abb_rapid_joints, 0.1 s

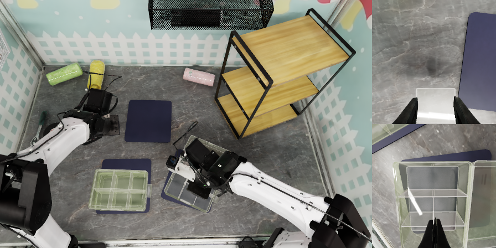R joints 47 88 59 -46 -4 -17, 202 -66 87, 12 23 -96, 91 -42 1, 1. L joints -13 104 70 -31 -7 -16, 410 235 66, 42 4 -91, 10 -99 0, 47. Camera -5 -3 863, 47 -5 -88, -2 -100 4
T_ROB_R: MoveAbsJ [47.0,87.5,58.9,-46.5,-4.4,-17.3], vmax, fine, tool0;
T_ROB_R: g_MoveTo 0.7;
T_ROB_L: MoveAbsJ [-13.5,104.0,69.7,-31.4,-6.7,-16.5], vmax, fine, tool0;
T_ROB_L: g_MoveTo 47.2;

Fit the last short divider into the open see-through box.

T_ROB_R: MoveAbsJ [47.0,88.0,58.8,-46.0,-4.4,-17.1], vmax, fine, tool0;
T_ROB_R: g_MoveTo 0.0;
T_ROB_L: g_MoveTo 43.9;
